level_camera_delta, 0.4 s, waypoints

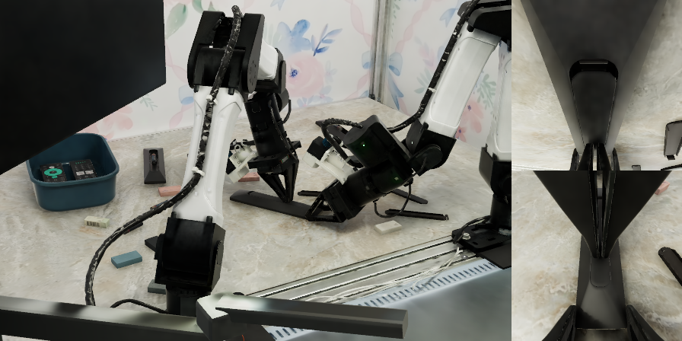R 122 623 1245, -69 62 37, 47 0 88, 43. L 66 608 1276, 28 95 -14, 47 -1 88, 0. Camera 639, 1 40 92, 100 -1 0

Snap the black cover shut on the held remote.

R501501502501499501489 L505512491495501506500
